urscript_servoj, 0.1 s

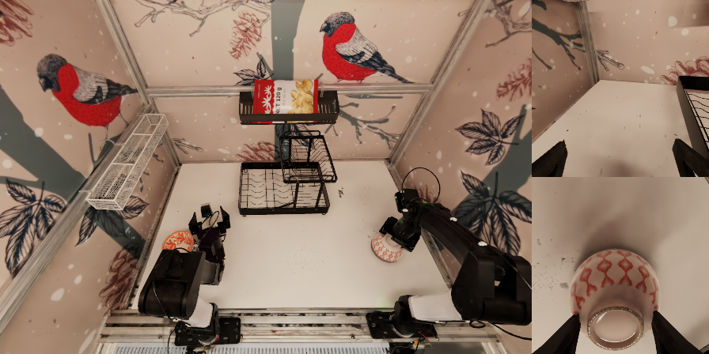R joints -8 81 53 -54 6 36, 252 -358 75, 11 -12 -99, -71 -71 1, 60. L joints -6 87 11 72 -22 1, 359 331 137, 95 29 -8, 28 -96 -5, 91. Camera -107 112 855, 66 -1 -75, -3 -100 -2
servoj([-0.1480, 1.4127, 0.9335, -0.9441, 0.1080, 0.6293]) # right
rq_move(87) # right
servoj([-0.0999, 1.5181, 0.1983, 1.2515, -0.3838, 0.0165]) # left
rq_move(0) # left

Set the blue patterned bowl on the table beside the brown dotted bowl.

servoj([-0.1473, 1.4097, 0.9339, -0.9454, 0.1080, 0.6300]) # right
rq_move(206) # right
